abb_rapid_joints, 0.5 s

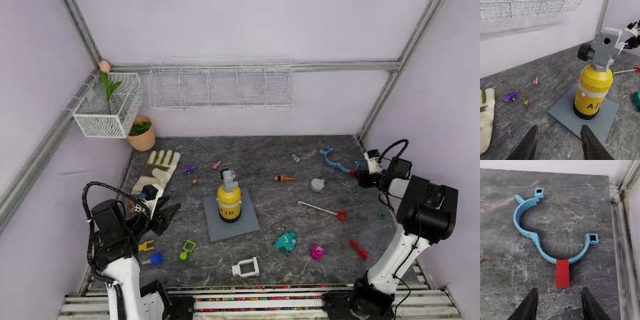R joints -27 117 66 6 -29 -24, 477 -464 58, 77 13 -62, 15 -99 -2, 45. L joints 28 43 31 -23 59 31, 254 267 230, 75 -59 -30, -61 -79 0, 41. Camera -110 67 878, 63 -2 -77, -2 -100 0
T_ROB_R: MoveAbsJ [-27.5,116.8,66.4,5.7,-29.1,-23.7], vmax, fine, tool0;
T_ROB_R: g_MoveTo 45.5;
T_ROB_L: MoveAbsJ [27.5,43.3,31.4,-22.9,59.1,30.6], vmax, fine, tool0;
T_ROB_L: g_MoveTo 41.1;

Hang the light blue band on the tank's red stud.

T_ROB_R: MoveAbsJ [-27.9,117.7,66.3,7.5,-28.3,-23.7], vmax, fine, tool0;
T_ROB_R: g_MoveTo 46.1;
T_ROB_L: MoveAbsJ [27.5,43.3,31.4,-22.9,59.0,30.6], vmax, fine, tool0;
T_ROB_L: g_MoveTo 40.1;
